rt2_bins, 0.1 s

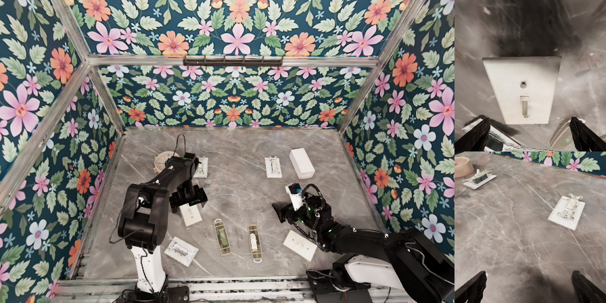R 281 -173 79, 79 37 -48, 42 -91 -1, 91. L 292 191 56, -18 -6 -98, 29 -96 1, 86. Camera -108 106 923, 61 -8 -79, -11 -99 2

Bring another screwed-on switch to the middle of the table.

0 128 128 128 128 128 128 1 130 129 123 128 128 129 13
